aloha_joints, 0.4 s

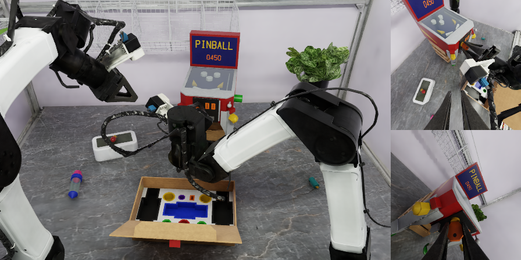R joints 60 108 60 48 71 -57, 362 -8 222, 98 -20 0, -10 -52 85, 23. L joints -11 84 92 -65 33 40, 322 146 293, 33 -62 -71, -88 -47 0, 15. Camera -357 22 678, 81 -3 -58, -4 -100 0
[-0.191, 1.468, 1.610, -1.132, 0.583, 0.703, 0.16, 1.041, 1.890, 1.045, 0.829, 1.233, -0.997, 0.26]

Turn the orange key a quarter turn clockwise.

[-0.191, 1.468, 1.610, -1.132, 0.583, 0.703, 0.17, 1.038, 1.892, 1.035, 0.860, 1.221, 0.032, 0.14]
